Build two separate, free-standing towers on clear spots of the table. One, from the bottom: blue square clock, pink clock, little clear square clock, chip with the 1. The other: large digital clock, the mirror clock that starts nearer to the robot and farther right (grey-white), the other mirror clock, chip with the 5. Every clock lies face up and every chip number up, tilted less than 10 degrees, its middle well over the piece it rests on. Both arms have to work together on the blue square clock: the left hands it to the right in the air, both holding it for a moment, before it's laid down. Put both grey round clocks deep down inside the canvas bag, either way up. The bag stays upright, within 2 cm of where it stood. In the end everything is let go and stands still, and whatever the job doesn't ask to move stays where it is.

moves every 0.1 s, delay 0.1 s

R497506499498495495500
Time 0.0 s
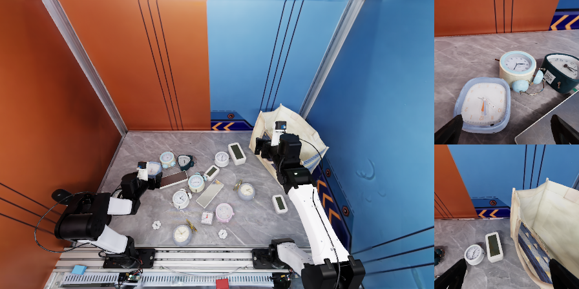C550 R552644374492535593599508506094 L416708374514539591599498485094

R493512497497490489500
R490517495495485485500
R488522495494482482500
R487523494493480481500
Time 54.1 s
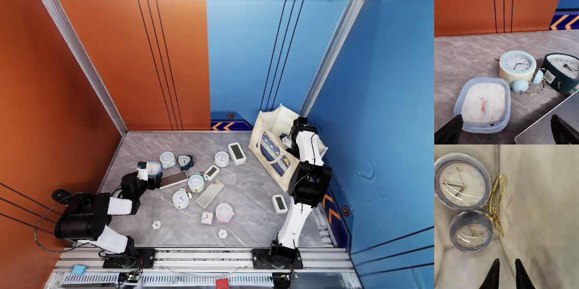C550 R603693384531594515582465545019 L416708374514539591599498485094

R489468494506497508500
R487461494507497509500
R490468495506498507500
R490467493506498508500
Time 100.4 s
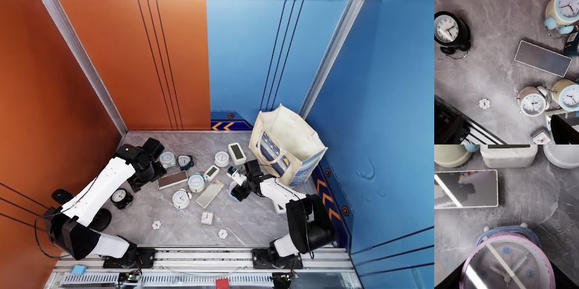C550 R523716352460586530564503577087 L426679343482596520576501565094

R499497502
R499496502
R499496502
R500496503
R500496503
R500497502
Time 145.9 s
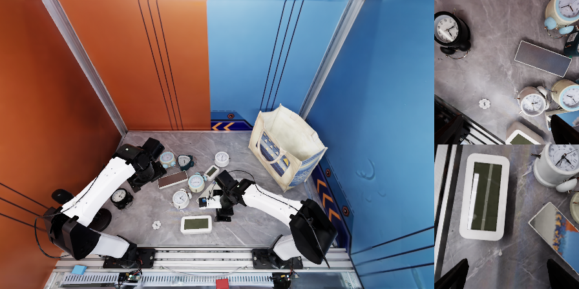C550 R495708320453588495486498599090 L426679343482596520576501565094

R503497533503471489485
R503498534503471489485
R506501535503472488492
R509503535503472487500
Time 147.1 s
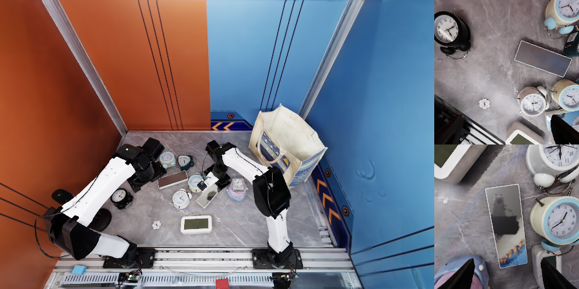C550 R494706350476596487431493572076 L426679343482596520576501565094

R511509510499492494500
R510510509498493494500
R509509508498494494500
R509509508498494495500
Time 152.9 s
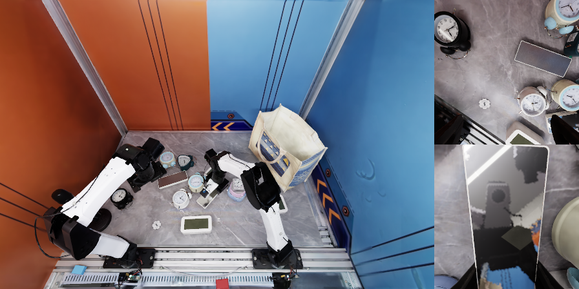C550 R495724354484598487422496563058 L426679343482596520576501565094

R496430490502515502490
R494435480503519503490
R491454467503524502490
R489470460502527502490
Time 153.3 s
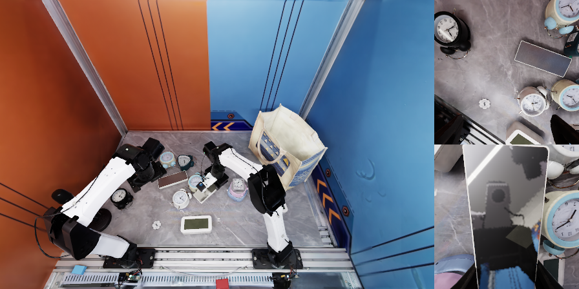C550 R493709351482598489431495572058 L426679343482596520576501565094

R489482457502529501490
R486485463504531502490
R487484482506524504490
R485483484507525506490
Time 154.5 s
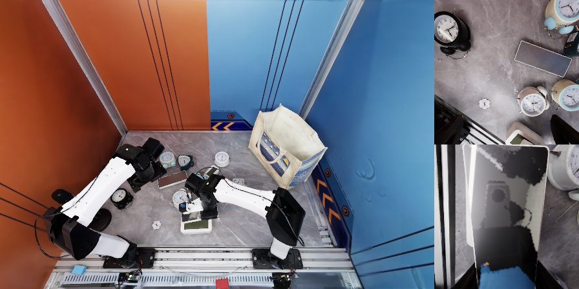C550 R486706316486599499486499599058 L426679343482596520576501565094

R485489483506521508490
R487495486506523507490
R489495492506519507490
R488498497506512508490
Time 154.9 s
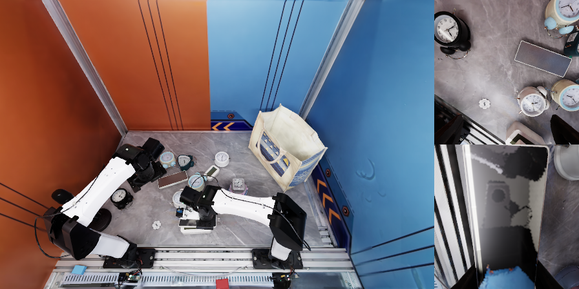C550 R485707309488599502502498600058 L426679343482596520576501565094

R488502506506508510490
R489505508506505509490
R488504509506504509490
R485497509506503510490
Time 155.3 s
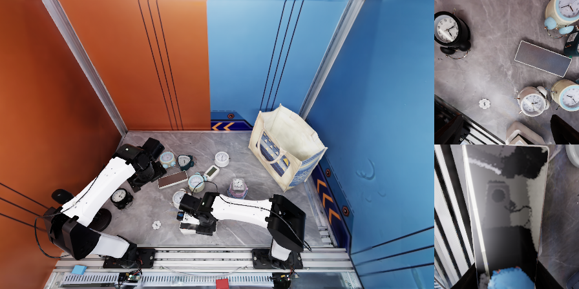C550 R486712306489599503511498599058 L426679343482596520576501565094

R485498509506502509490
R486498508505501508490
R488500508505501508490
R489502507505501507490
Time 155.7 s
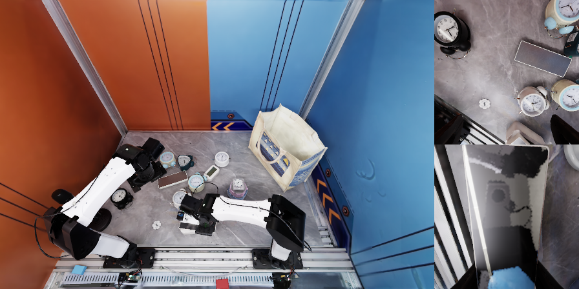C550 R485714306487599504512497599058 L426679343482596520576501565094

R489503507505501506490
R490502507504501506490
R491501506504501505490
R493500505504501504490
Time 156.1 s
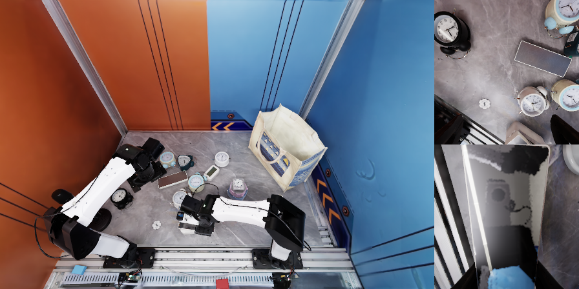C550 R483715307484599506512496599058 L426679343482596520576501565094

R494499506504501504490
R495499505503501503490
R495499505503501503490
R495499505503501503490
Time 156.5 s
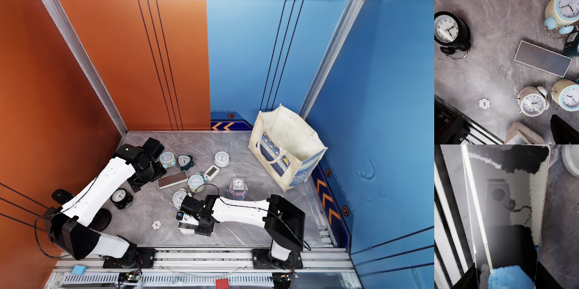C550 R483716307483598506512496599058 L426679343482596520576501565094

R496499504503501503490
R496498504503501502490
R497498503502500502490
R497498503502500502490
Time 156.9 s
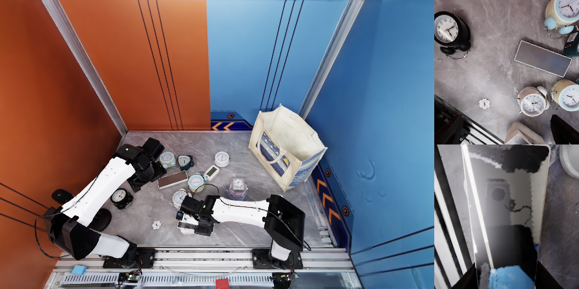C550 R483716307483598507513495599058 L426679343482596520576501565094

R497498502
R497498502
R498498501
R498498500
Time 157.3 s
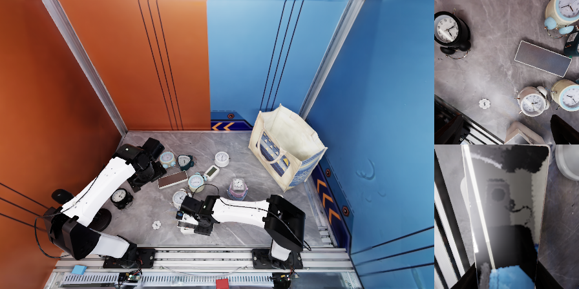C550 R482716308482598509513494599058 L426679343482596520576501565094

R499498499
R499498500
R499498499
R499498499
R499498500
R499498500
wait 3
R499498500500500501523
R499498500500500501523
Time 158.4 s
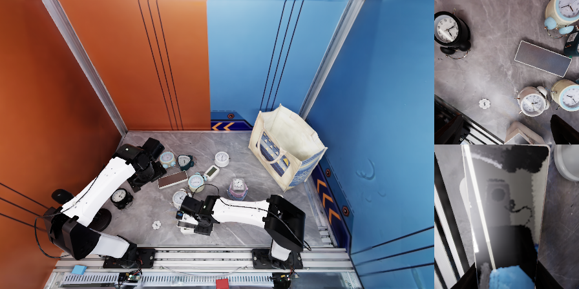C550 R482716308482598509513493599059 L426679343482596520576501565094

R500498500500500501521
R502499499
R503500498
R503501498
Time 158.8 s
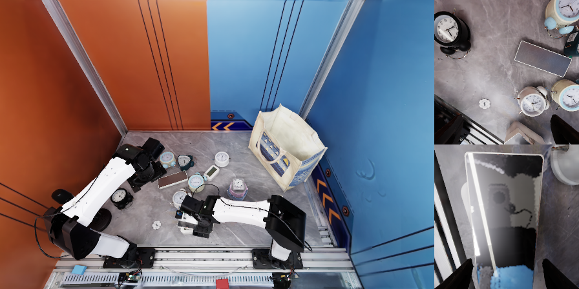C550 R481715309480597510513493599080 L426679343482596520576501565094

R503501499
R502501499
R502501499
R502501498
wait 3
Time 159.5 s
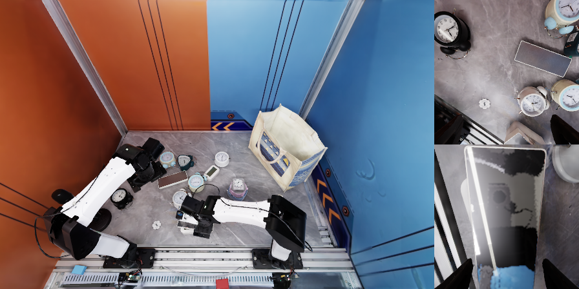C550 R482715308481598510513493599080 L426679343482596520576501565094

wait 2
R502486498 L502504504499507500500
R505473497 L504508508498515501500
R509460499 L506512511497521501500
R510453502 L507516513496525501500
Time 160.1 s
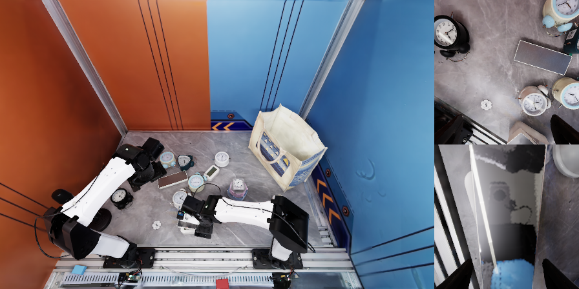C550 R484712307482598509513493599080 L427679344483596520580502560094

R519460511 L508517513496525501500
R529472518498500500500 L508515513497524501500
R534481523 L508513511498522500500
R533484522497498499500 L507512511498521500500
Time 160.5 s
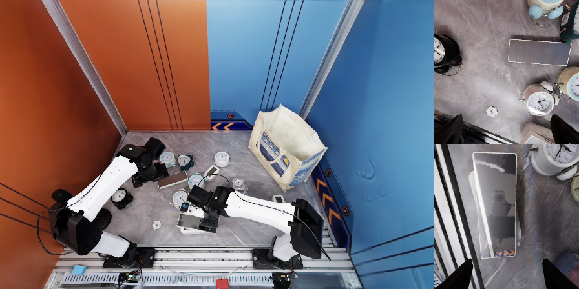C550 R490700311479597510515494599080 L428683347485597520591505540094

R531485520498496500500 L507513511497521500500
R530484520498495501500 L507513511497520500500
R530483521498495501514 L508514511497520500500
R530482521498495501514 L508513510497520500500
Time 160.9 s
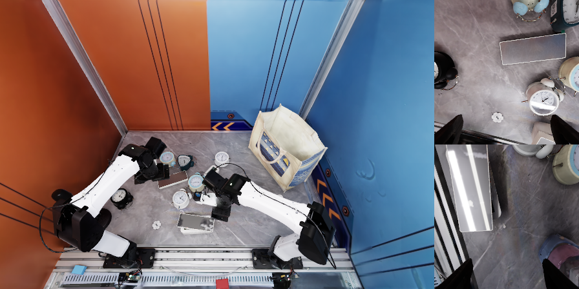C550 R500696318479597508516495599080 L430686350488597521597507525094

R528481521498495502508 L507513510498520500500
R527480521498495502500 L507513511497520500500
R528479521498494503500 L507513511497520500500
R527480520498494502500 L507513511497520499500
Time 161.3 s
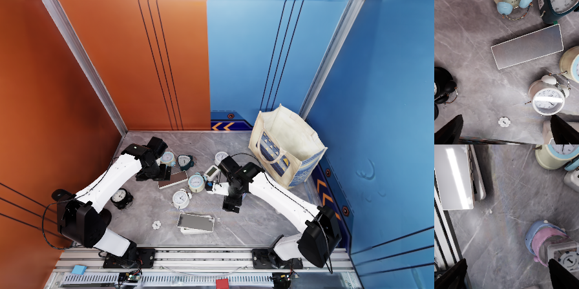C550 R512690327478597506516497599093 L431689352491598519600509504094

R528482520498494502500 L508511512498520499485
R528483520497494502500 L508510512499520499485
R527485520496494502500 L509510512499520499492
R528487520495494502500 L509512513498522499500
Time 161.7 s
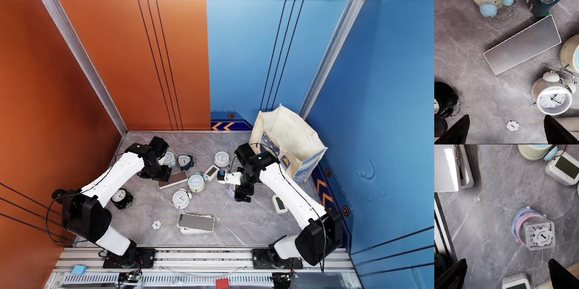C550 R522684335475597507516497599093 L433693354493598518599509486080

R528487519495494502500 L509513515498524499500
R519490513496495501500 L508510513499519499500
R508495505496495501500 L509508515499521498500
R500500498496495501500 L511507516500523498500
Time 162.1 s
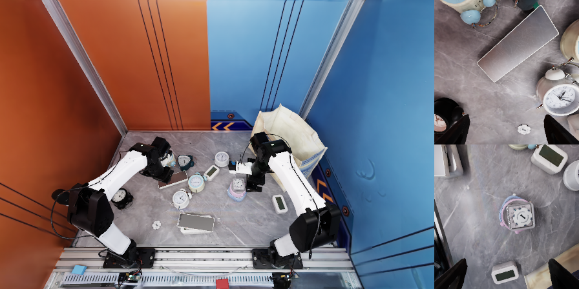C550 R532679342474597505515499599093 L434697356494599515594510467080

R497501498496497501500 L511509518499526498500
R497501500497498501500 L512511519499527498500
R497501501497499501500 L512511519499528498500
R496501502 L512510520499529498500
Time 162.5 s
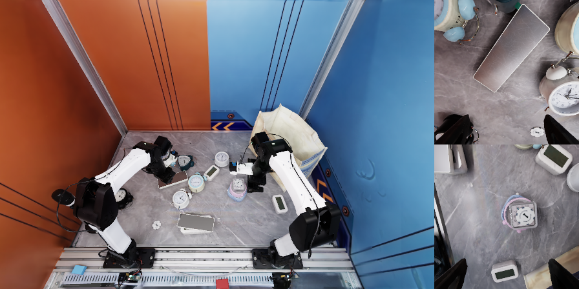C550 R532679341474597503512500599093 L435701359497599512584509446080

R497501502 L512510519499529498500
R498501501 L512510519498529498500
L510507514499522497500
L509506512499520497500
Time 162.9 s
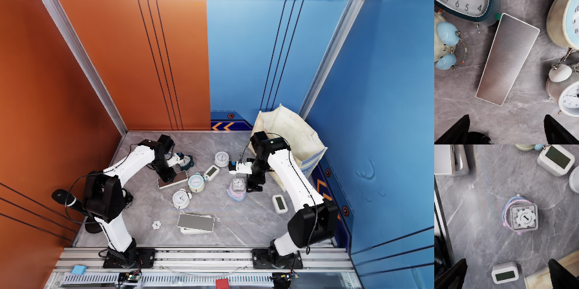C550 R531680342474596501511502599093 L438705363499600510566508426080

L508506510499518497500
L509506512499518497500
L508505509499513497500
L508505508499513498500
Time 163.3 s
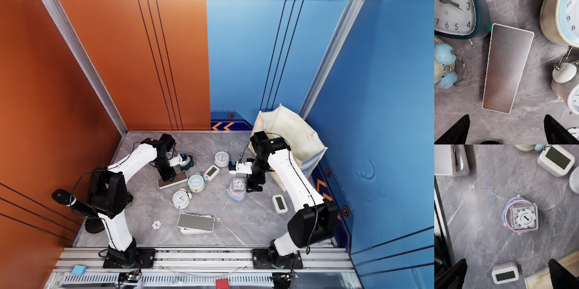C550 R531680342473596501511502599093 L439707365500600508553507416080

L508505508499513497500
L508506510499514497500
L508507508498514498500
L507505506498510497500
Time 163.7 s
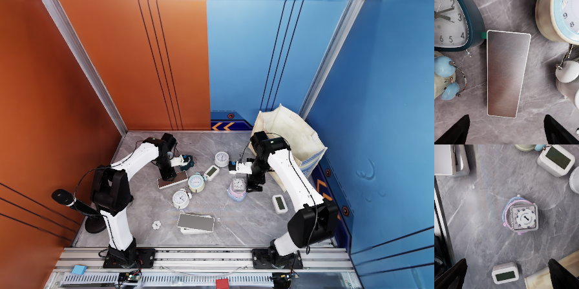C550 R531680342473596501511502599093 L439708367501600507543507410080

L506502504499506497500
L506501502499503497500
L505500502499502497500
L505500502499501497500
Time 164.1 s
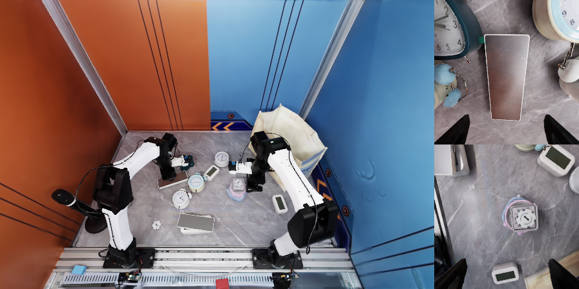C550 R531680342473596501511502599093 L440709368501600507537506407080

L505500502499501497500
L504501501499501497500
L503502500
L501501499
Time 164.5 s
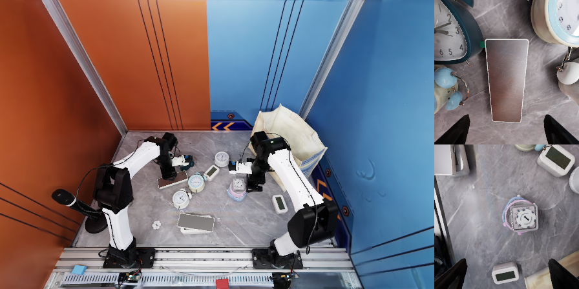C550 R531680342473596501511502599093 L441709368503600507536505407080

hold
hold
hold
L500513501498500501500
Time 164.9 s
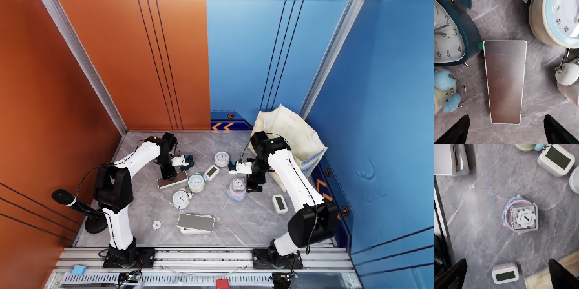C550 R531680342473596501511502599093 L441709368504600506536504407080

L500525503497500502500
L500525503497500502500
L500527503
L500524502
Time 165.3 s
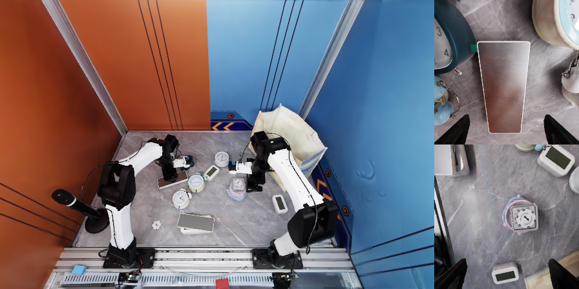C550 R531680342473596501511502599093 L441715368503600502536501407080

L500522501
L500523501
L500521501
L500519500
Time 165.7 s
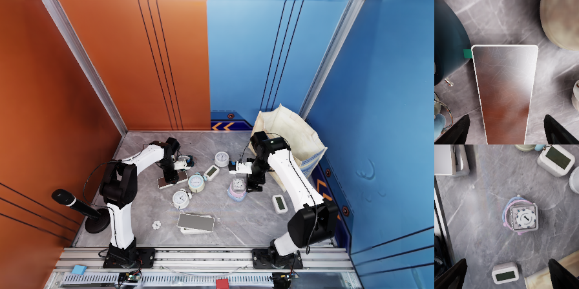C550 R531680342473596501511502599093 L441720369503600503536501407080

L499517500
L499515499
L499515499
L499515498
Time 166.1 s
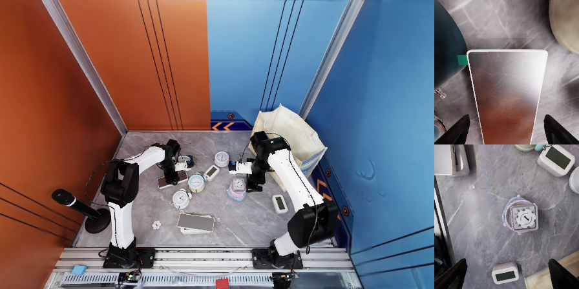C550 R531680342473596501511502599093 L441724369503600503536502407080

L499515498
L499512497
L499509497
L499507497
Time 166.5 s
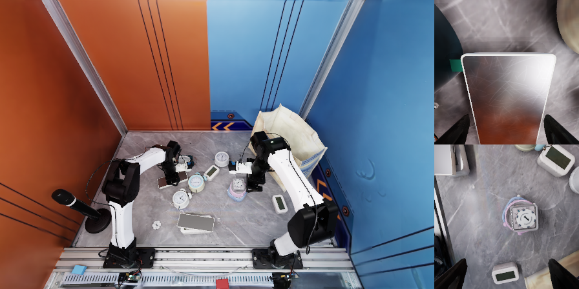C550 R531680342473596501511502599093 L442726370503600503536502407080

L498506497
L498506496
L498506496
L498505496499499502460
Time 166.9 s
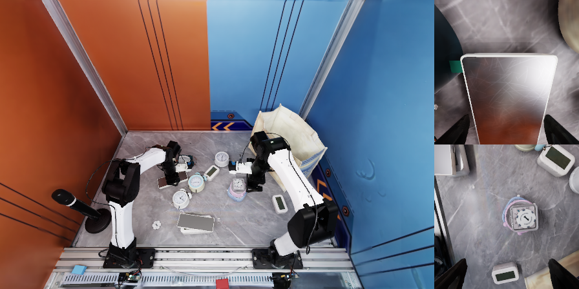C550 R531680342473596501511502599093 L442727369503600504536502407080

L499503498500499501460
L499502500500500501460
L499502499500500501460
L499502499500500501460
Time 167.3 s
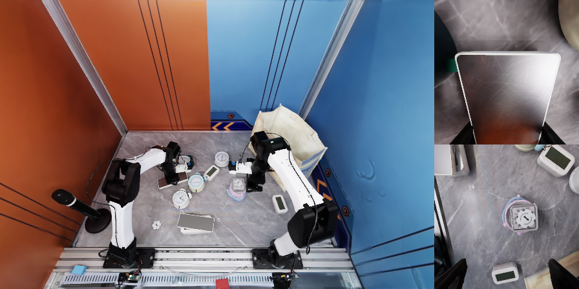C550 R531680342473596501511502599093 L441727369503600503536502407058

L499502499500500501460
L499502499
L500502498
L500502498
L499502498
L499502498
L499502498
L499502498
L499502498
L499501498
L499501498
L499502498
L499501498
L499502498
L498487494
L498473490
L498451490500501501490
L497430490500503500490
